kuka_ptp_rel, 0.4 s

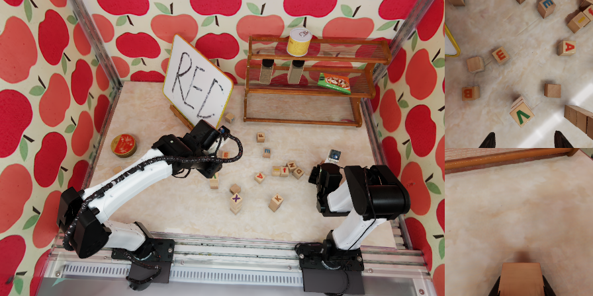R joints 4 100 11 56 18 11, 328 -332 20, 82 -25 -51, -29 -96 0, 30. L joints -43 78 68 -52 -1 -2, 244 85 189, 36 -30 -89, -64 -77 0, 48. Camera -149 27 955, 50 3 -86, 5 -100 -1

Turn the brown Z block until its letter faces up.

R: PTP_REL {A1 -0.76, A2 -0.20, A3 -0.43, A4 0.45, A5 -1.22, A6 -0.91}
R: GRIP(48.0)
L: GRIP(47.5)
